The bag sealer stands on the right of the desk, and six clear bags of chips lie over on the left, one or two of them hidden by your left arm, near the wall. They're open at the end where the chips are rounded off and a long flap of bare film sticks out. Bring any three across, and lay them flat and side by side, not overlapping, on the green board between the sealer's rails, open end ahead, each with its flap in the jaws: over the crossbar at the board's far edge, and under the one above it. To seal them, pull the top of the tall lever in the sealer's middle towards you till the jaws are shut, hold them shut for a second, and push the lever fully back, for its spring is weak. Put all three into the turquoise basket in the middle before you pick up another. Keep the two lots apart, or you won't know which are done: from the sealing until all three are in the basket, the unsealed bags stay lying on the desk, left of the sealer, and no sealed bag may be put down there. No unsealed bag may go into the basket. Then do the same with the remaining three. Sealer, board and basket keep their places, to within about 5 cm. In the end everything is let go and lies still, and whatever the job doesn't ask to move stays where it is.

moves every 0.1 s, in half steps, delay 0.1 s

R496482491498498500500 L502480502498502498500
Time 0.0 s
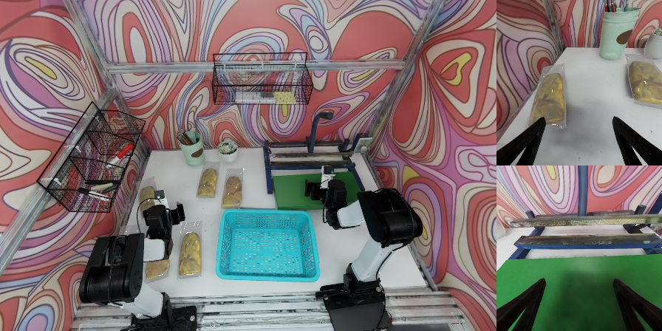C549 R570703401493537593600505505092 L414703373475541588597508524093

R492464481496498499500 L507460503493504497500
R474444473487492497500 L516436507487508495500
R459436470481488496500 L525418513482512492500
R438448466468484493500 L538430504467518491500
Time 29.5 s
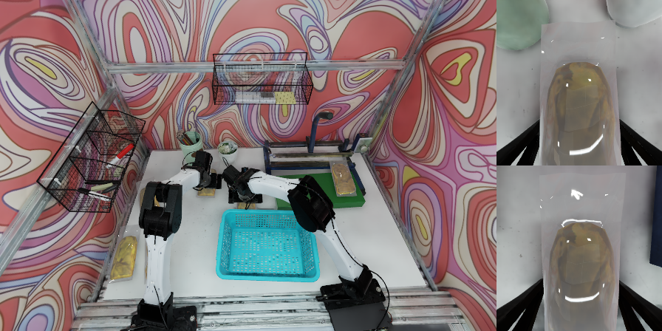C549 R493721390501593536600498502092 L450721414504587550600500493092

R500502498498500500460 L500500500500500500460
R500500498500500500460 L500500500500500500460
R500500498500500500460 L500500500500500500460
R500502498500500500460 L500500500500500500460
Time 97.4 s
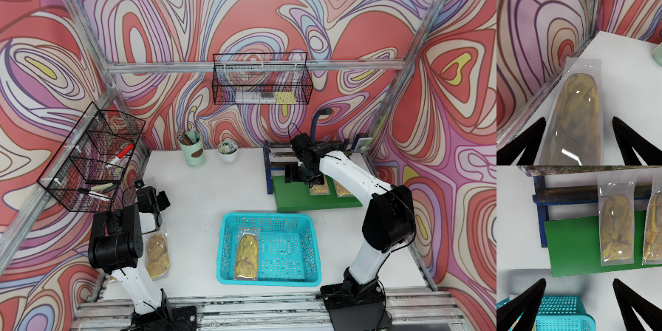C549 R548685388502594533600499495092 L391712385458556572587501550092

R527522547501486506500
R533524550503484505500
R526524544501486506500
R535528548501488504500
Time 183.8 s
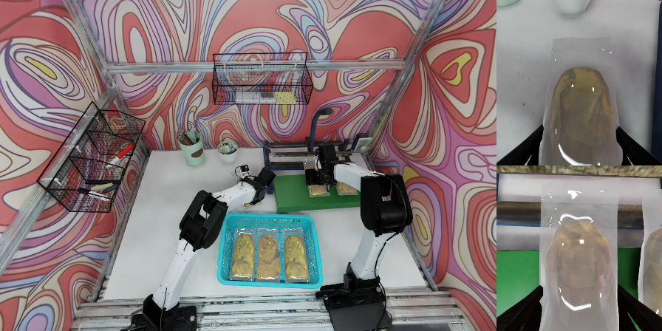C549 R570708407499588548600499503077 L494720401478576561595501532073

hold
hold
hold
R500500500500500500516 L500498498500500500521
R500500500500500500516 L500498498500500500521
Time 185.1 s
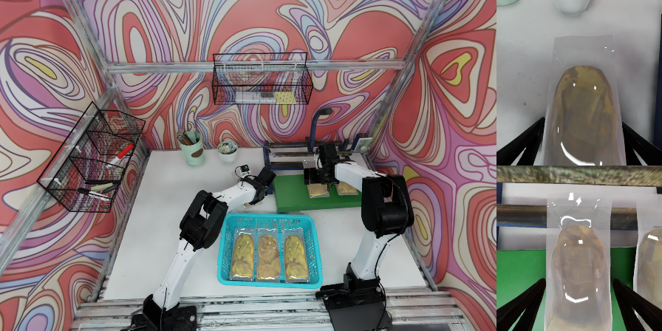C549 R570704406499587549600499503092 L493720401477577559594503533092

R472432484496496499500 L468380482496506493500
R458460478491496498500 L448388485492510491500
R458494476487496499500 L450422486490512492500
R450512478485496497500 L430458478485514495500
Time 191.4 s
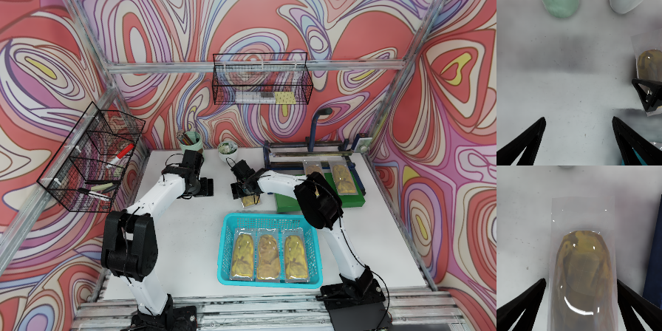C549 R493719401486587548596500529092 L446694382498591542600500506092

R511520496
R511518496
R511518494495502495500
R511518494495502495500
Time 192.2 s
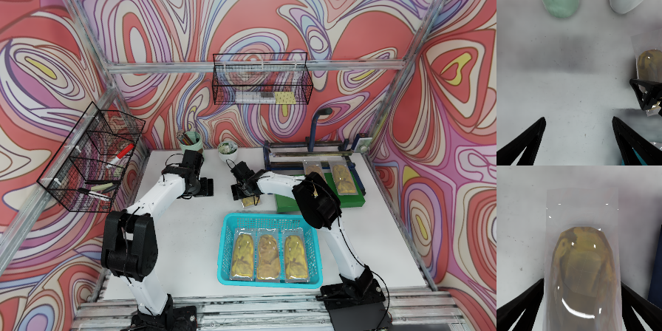C549 R494721401487587547596499528092 L446694382498591542600500506092

R503502497
hold
hold
hold
R502500500500500500460
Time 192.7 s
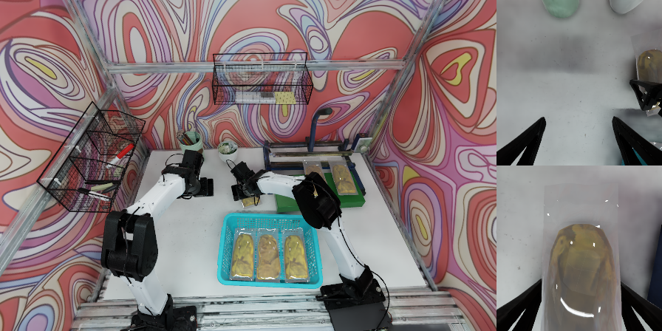C549 R494721400488588546596499528092 L446694382498591542600500506092

R502500500500500500460
R500500500500500500460
R500500498500498500460
R502500500500498500460
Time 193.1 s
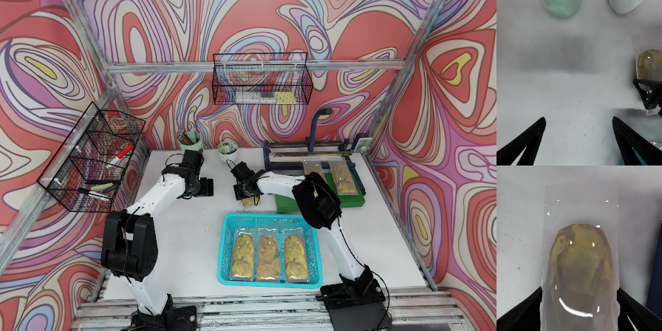C549 R494721400488588547596499528072 L446694382498591542600500506092

R500500500500500500460
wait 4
R503476497
R505454497
R525434491498504500490
R541416489498508500490
R557404488501512504490
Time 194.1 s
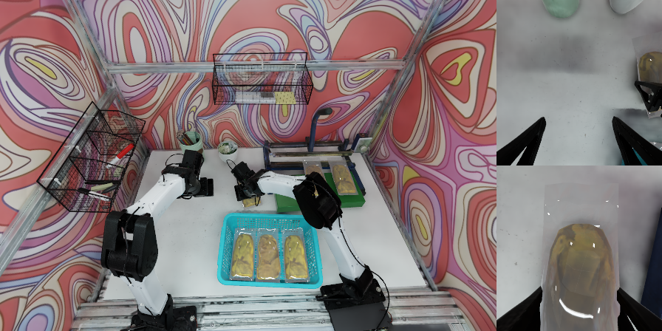C549 R496721398490589544596497528072 L446694382498591542600500506092

R566396494506516507490
R561404499508516509490
R562408503512516510490
R562414505514516509490
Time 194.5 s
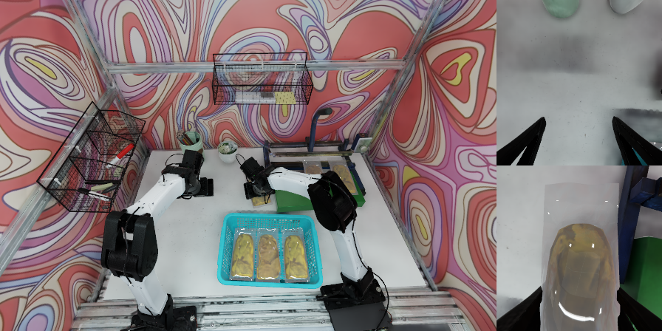C549 R507713395494591542597496522072 L446694382498591542600500506092

R564418505514514509490
R569422516519514510490
R574428521519514510490
R566436523520512508490
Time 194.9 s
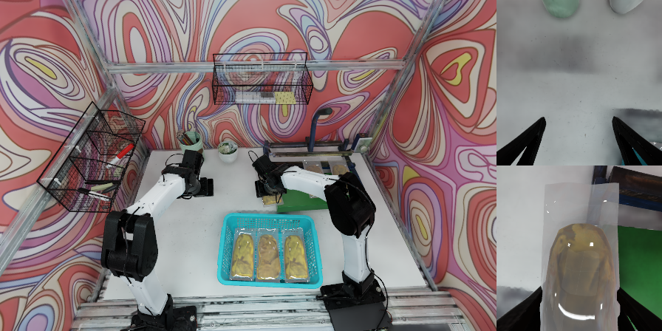C549 R519707392497590543599496515072 L446694382498591542600500506092

R568442528523510509490
R566446529524508509490
R555448529524506509490
R550452542524506509490
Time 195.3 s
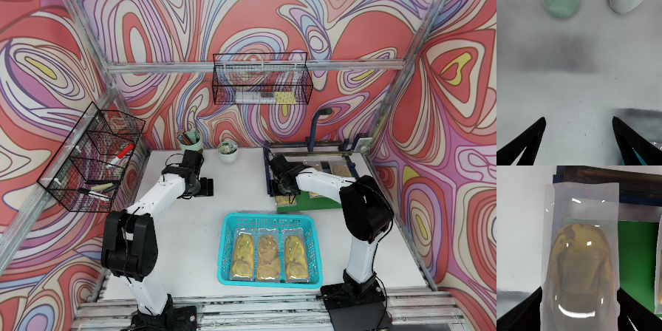C549 R533706392501590544600495507072 L446694382498591542600500506092

R544458552524504509490
R531468569520502508490
R516474576518500508490
R492472569516496509490
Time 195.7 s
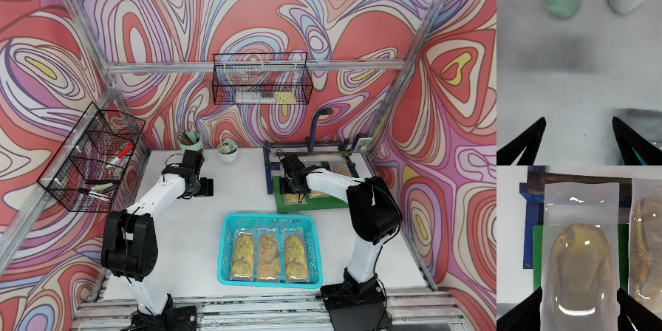C549 R543707396504588547600495502072 L446694382498591542600500506092

R478476570514494509490
R475474567512494510490
R478470570512494510490
R481470565512496510490
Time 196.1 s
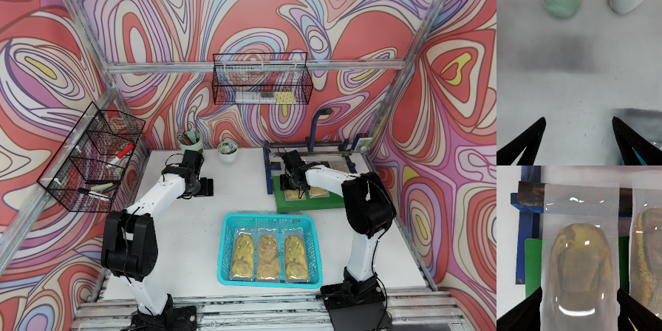C549 R544709402503588547600495502072 L446694382498591542600500506092

R481472555510496508490
R483470543510496508490
R484474530508496509490
R486478521506496507490
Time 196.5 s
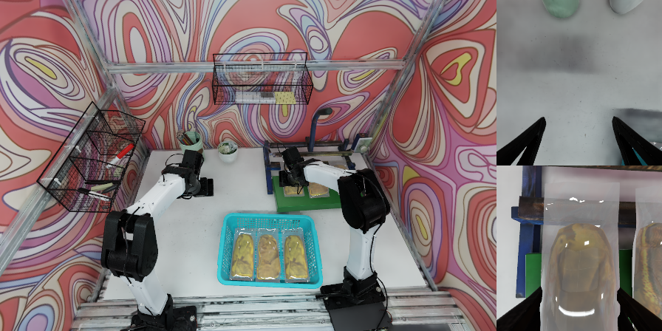C549 R543709406503588548600496502072 L446694382498591542600500506092

R487484517504496507490
R487488515504496507490
R487486517504496507490
R487486517503496505490
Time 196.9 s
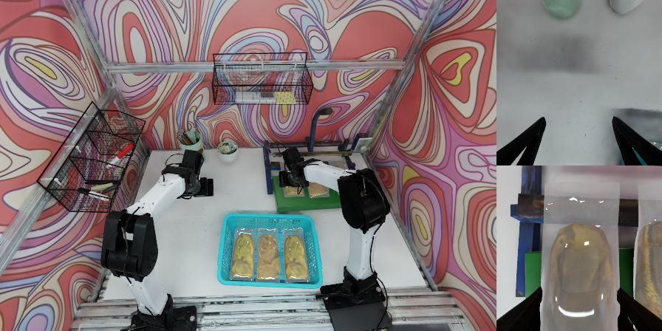C549 R543710405502588547600496502072 L446694382498591542600500506092

R487486517503496505490
R487486517503496505490
R487486517503496505490
R487486517503496505490
R487486517505498505490
R493486514505498505490
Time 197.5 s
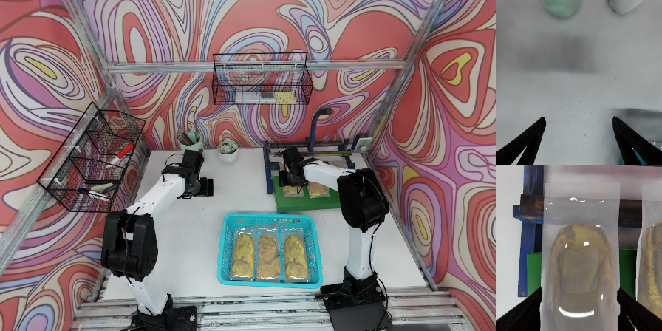C549 R542710406501589546600497503072 L446694382498591542600500506092

R494486511505500503490
R496486511
R498488509
R499494504
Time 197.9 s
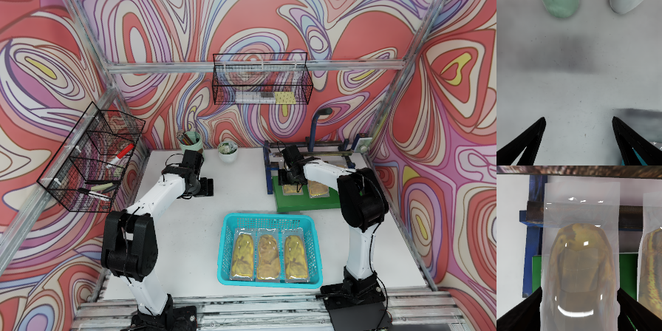C549 R542709407499588547600499504072 L446694382498591542600500506092

hold
hold
R500498500502500500521
R500498502502500500521
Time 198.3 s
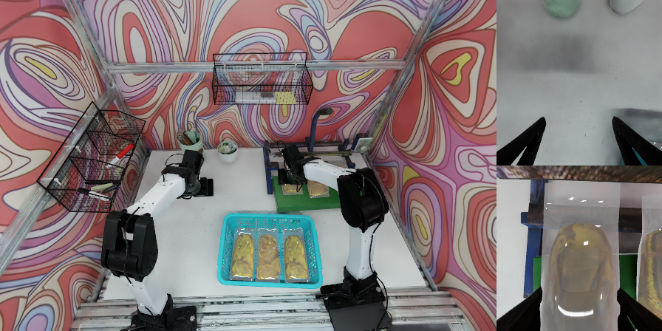C549 R541708407499588547600499504073 L446694382498591542600500506092

R500498500502500500518
hold
R503500495
R503502495
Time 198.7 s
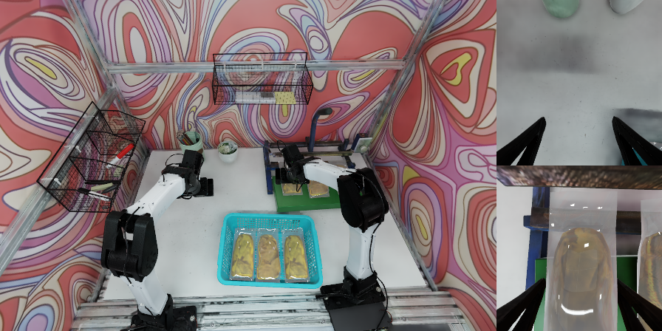C549 R541708408499587548600499504092 L446694382498591542600500506092

R504478491
R504456489
R508420488502500500500
R509386492
R521362502515500501500
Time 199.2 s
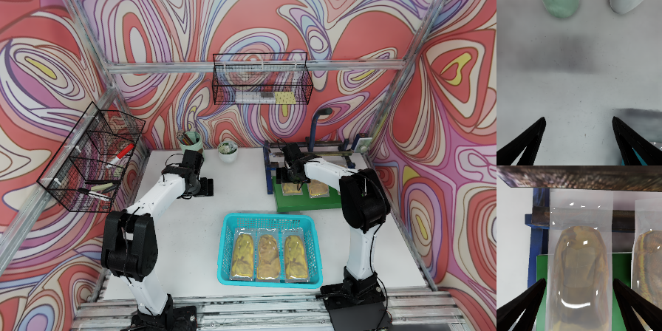C549 R542704407499588548600499504092 L446694382498591542600500506092

R534358507518502500500
R555368511524502497500
R565374517528502496500
R565372519532500495500
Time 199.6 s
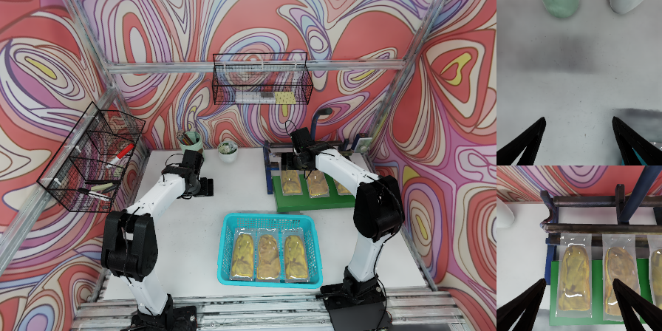C549 R546683410498582558600501503092 L446694382498591542600500506092

R564366523536500496500
R560356524540500497500
R559352526545498499500
R556348525547498500500
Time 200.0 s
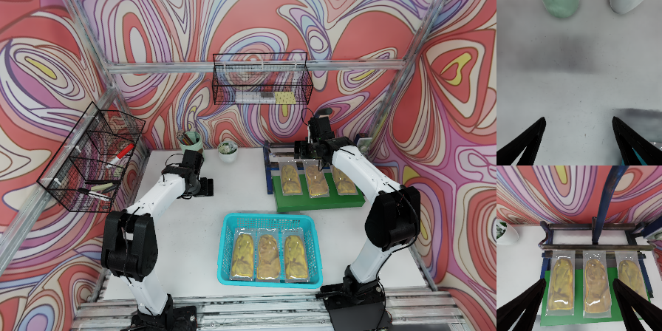C549 R557665412500571570600499501092 L446694382498591542600500506092

R553346525549496500500
R545352527547496502500
R539360530547494502500
R526394546539494502500
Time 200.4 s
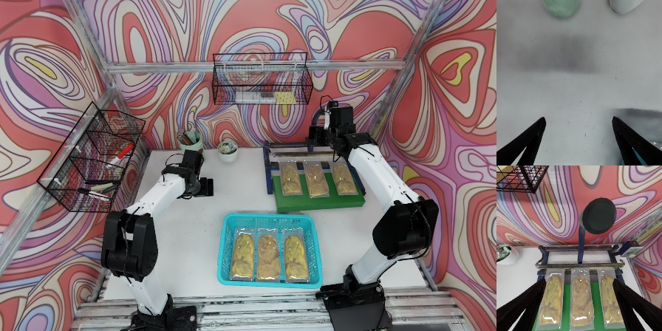C549 R568646416503555583600498498092 L446694382498591542600500506092

R514428554531492501500
R501452551521492502500
R491482553513492501500
R490500547506494501500
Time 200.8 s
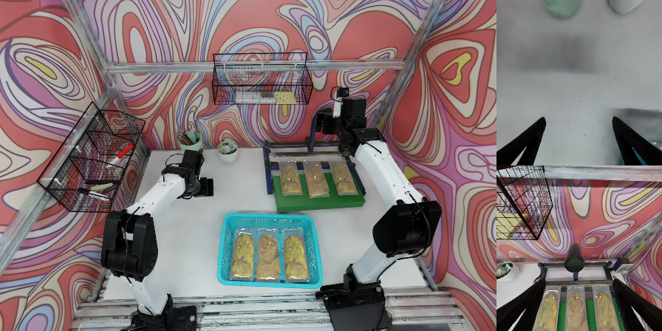C549 R572636422503543590600498498092 L446694382498591542600500506092

R491504543504494501500
R492498539506496501500
R493492534507496503500
R495490532507496503500
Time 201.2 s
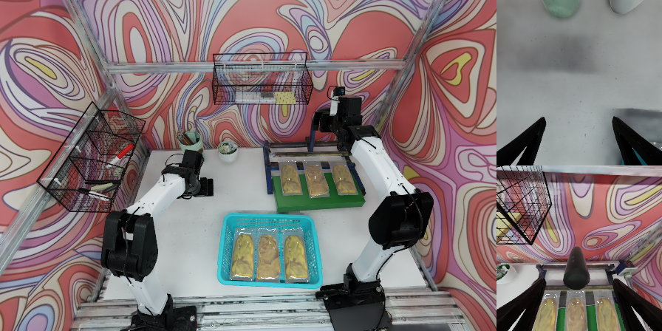C549 R571638427502544590600497499092 L446694382498591542600500506092

R494492530507496503500
R494494530507496503500
R494496528504496501500
R495494524504496501500
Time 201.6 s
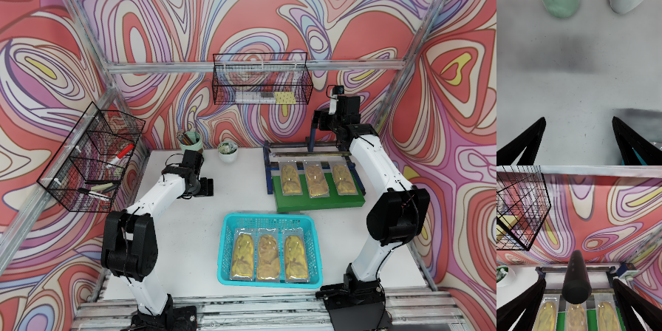C549 R571638430502543590600498499092 L446694382498591542600500506092

R496492517504496501500
R497492513504496501500
R497492513505496503500
R495492513505496503500
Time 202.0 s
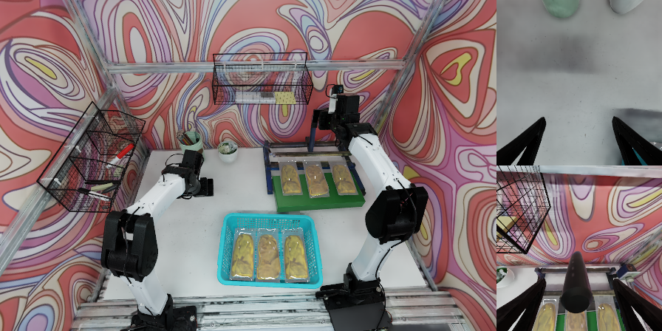C549 R571638431502543590600497499092 L446694382498591542600500506092

R494494511
R495496507
R497498505
hold
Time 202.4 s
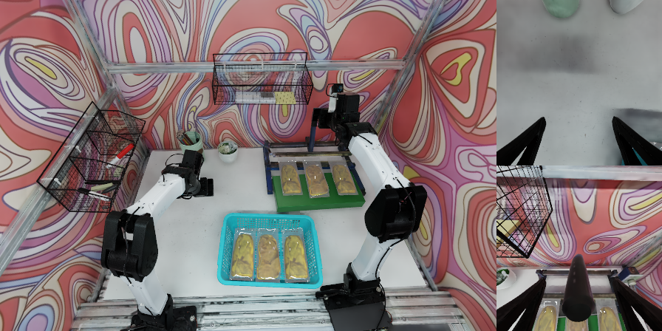C549 R570638432500542591600498501092 L446694382498591542600500506092

hold
hold
hold
hold
R502502500500502500460
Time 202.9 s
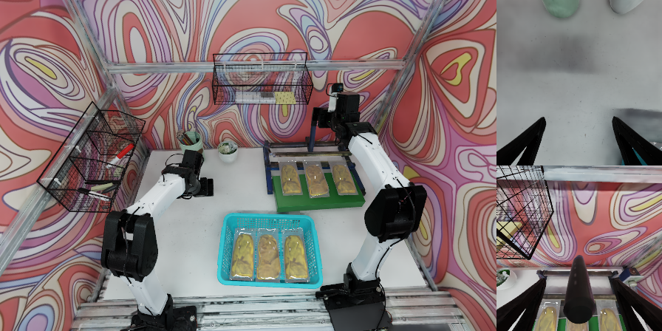C549 R570637432500541591600499501092 L446694382498591542600500506092

R502502500500500500460
R502502498500500500460
R502504498498500500461
R500504498498500500471
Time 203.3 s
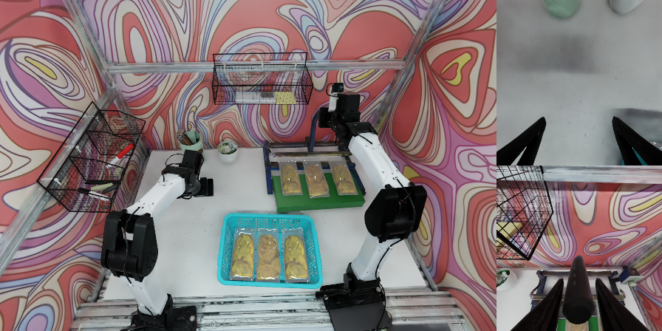C549 R570637432499541591600499501035 L446694382498591542600500506092

R500504498498502498488
R500504498498502498488
R500504498498502498487
R501508484504502499490
R500514469510502500490
R500530445518502500490
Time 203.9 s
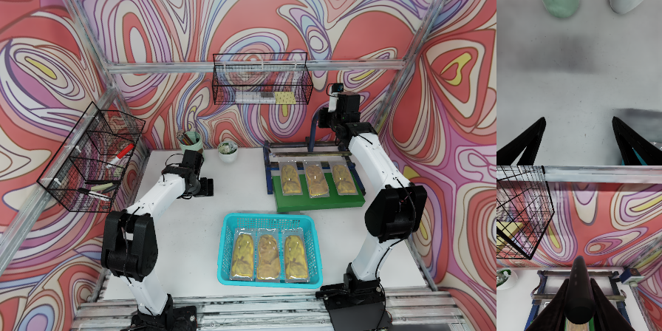C549 R570637432499540592600499502027 L446694382498591542600500506092

R503540430522502499490
R505536446516502499490
R503546448512502499490
R502560444508502498490
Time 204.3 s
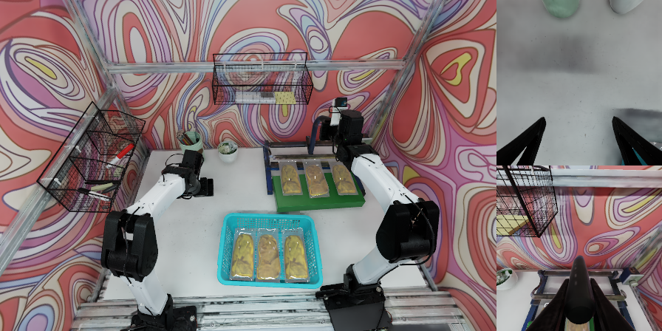C549 R571641423499528596600500502027 L446694382498591542600500506092

R501560449506502499490
R501570449503502497490
R502576451502502498490
R501582449500502498490
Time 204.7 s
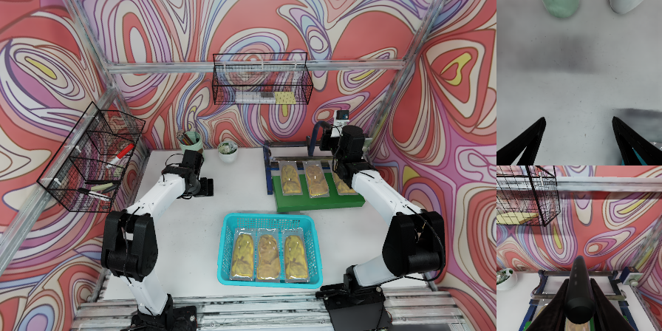C549 R571644416499517598600500502027 L446694382498591542600500506092

R500574463493504497490
R499576467491504498490
R500578469489504498490
R500580469489502498490
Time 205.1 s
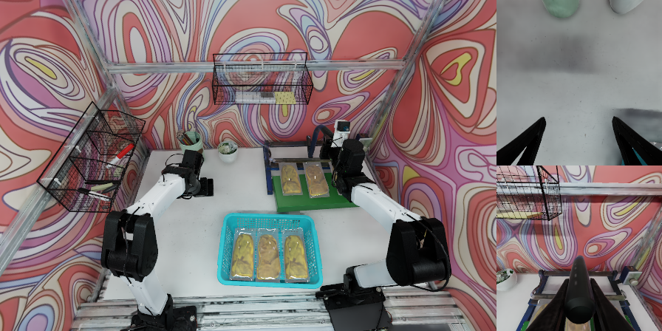C549 R571648411499510600600500502027 L446694382498591542600500506092

R499574476485502497490
R500572480485504497490
R500572480485504497490
R499574478485504497490
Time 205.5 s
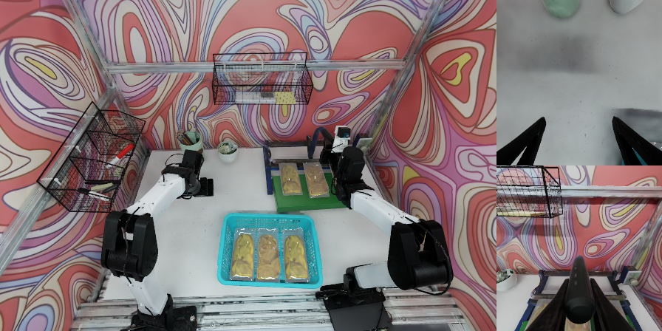C549 R571650408499505600600500501027 L446694382498591542600500506092

R500576480485504497490
R500576480485504497490
R500576480485504497490
R499572484483502498490
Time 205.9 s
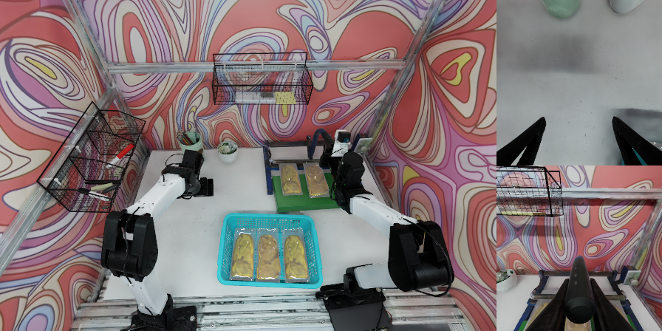C549 R571651406499502600600500501027 L446694382498591542600500506092

R499572486481502496490
R499572486479502496490
R499572486479502496490
R499572486479502496490
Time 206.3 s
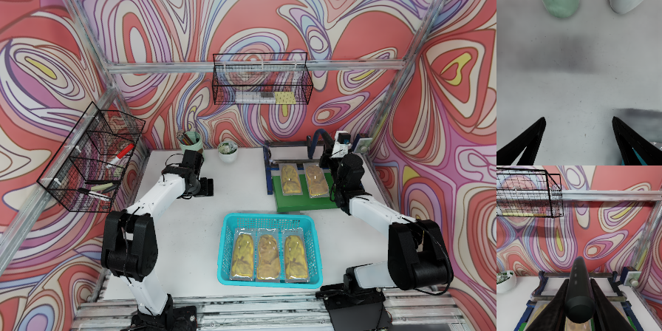C549 R571651406499500600600500501027 L446694382498591542600500506092

R499572486479502496490
R499572486477502497490
R499572486477502497490
R499572486477502497490
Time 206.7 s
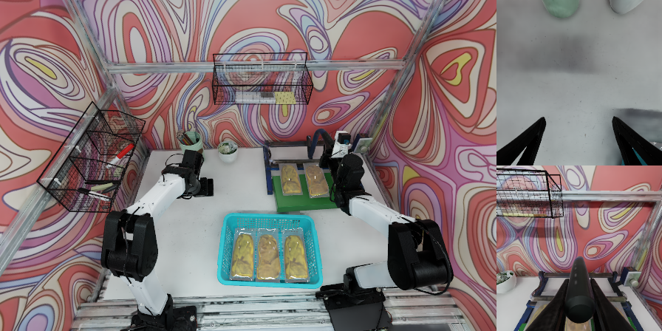C549 R571651406499500600600500501027 L446694382498591542600500506092

R499572486477502497490
R499572486477502497490
R499572486477502497490
R499572486477502497490
R499572486477502497490
R499572486477502497490
R499572486477502497490
R500558500469502497490
R499544513460502496490
R497518535454502496490
R498500549452502496490
R498492558454502496490
R500484557458502497490
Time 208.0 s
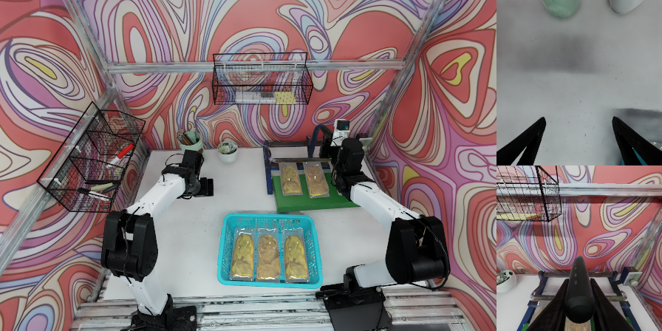C549 R571646414499512599600500501027 L446694382498591542600500506092

R499478562463500498490
R500470567465500497490
R500480555471500498490
R498490537477500499490
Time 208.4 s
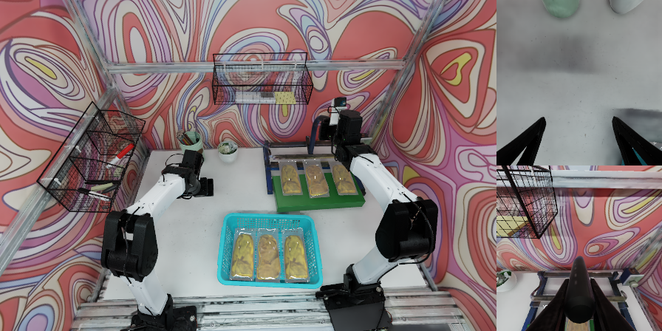C549 R570640425499530595600499501027 L446694382498591542600500506092

R498498519485500499490
R499500513487500499490
R499500513489500498490
R499500513487500499490
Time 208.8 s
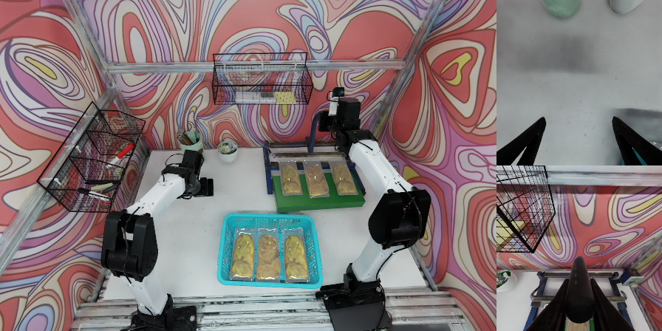C549 R570638430499536593600499501027 L446694382498591542600500506092

R499500513487500499490
R498500509489500498490
R498502502492500500490
R500504498
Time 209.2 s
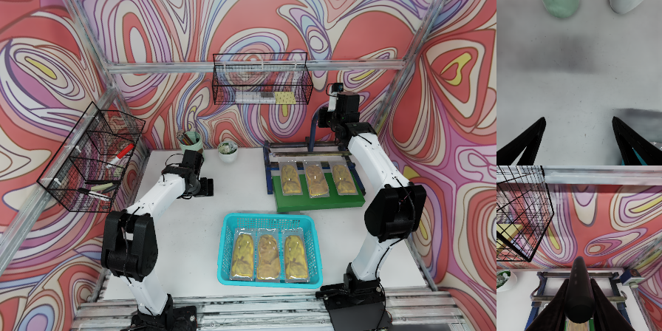C549 R570637433499540592600499501027 L446694382498591542600500506092

R499504496
R499504494
R499504494
R499506496
R499504494
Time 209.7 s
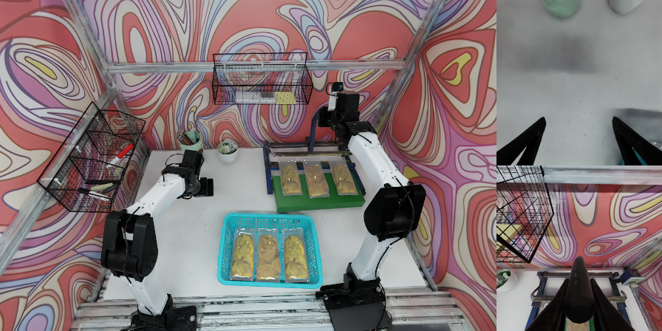C549 R570637433499540591600499501027 L446694382498591542600500506092

R499504494
R499504496
R501504496
R501504496
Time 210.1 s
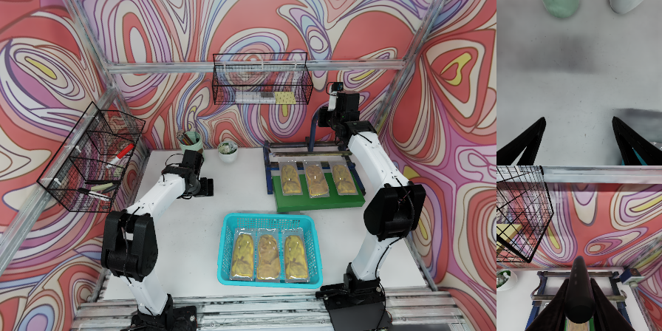C549 R570637433499541591600499501027 L446694382498591542600500506092

R502504498
R500504498
R502504498
R500504498
R502504498
R500504498
R502504498
R502504498
R502504498
R500504498
R500504498
R500504498
R502504498
R502504498
R502504498500500498540
R500504498500500498540
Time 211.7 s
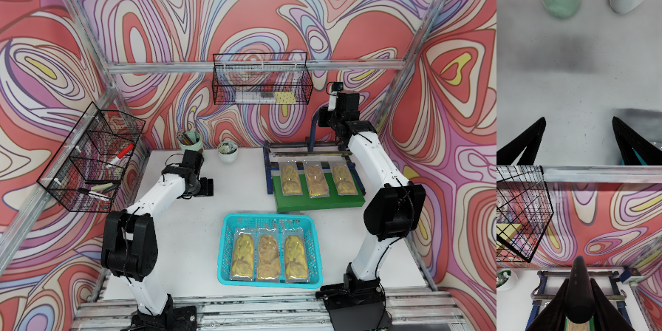C549 R570637433500542591600499501033 L446694382498591542600500506092

R500496500502500500540
R499480506509500502527
R498472509513500501520
R498474509513500501507
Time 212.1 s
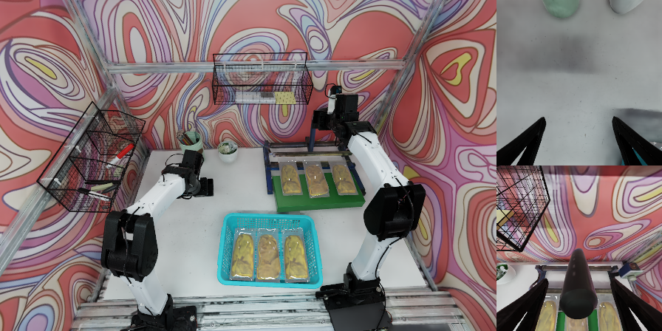C549 R570641432500547588600498501088 L446694382498591542600500506092

R498474509511500502500
R499480506509500502500
R498486502
R499486478
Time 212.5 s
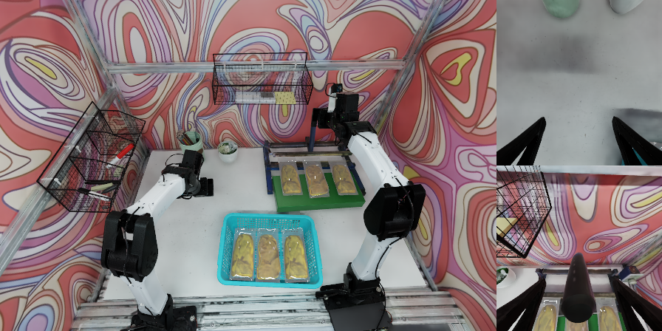C549 R570639433500543590600498501092 L446694382498591542600500506092

R500486453
R498490425498500500500
R494490413496500501500
R492496436
